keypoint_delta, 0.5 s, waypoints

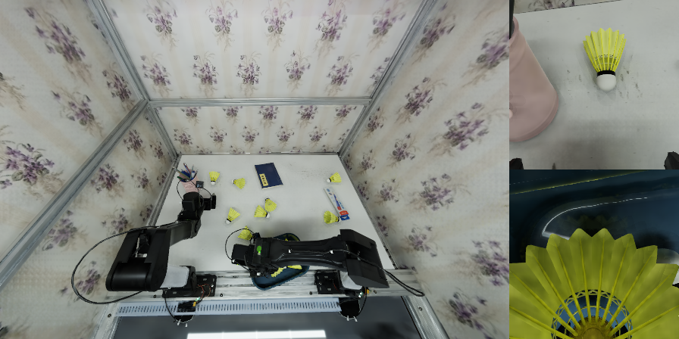R 35 748 111, 2 100 -1, 98 -2 21, 27. L -255 713 433, -4 47 88, 100 9 -1, 89. Camera 791, 1 76 65, 100 -1 0

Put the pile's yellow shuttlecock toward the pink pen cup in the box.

R500500500489500498510500503 L500500500
